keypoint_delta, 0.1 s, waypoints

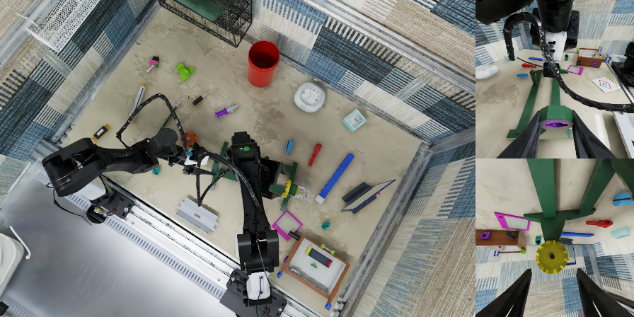R 134 1049 115, 66 72 -18, 33 -6 94, 67. L -75 1081 174, 92 27 -27, -28 0 -96, 42. Camera 1189, 0 98 18, 100 0 0

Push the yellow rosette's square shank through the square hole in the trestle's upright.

R500496499501501505499501496 L500500500512500540488500460
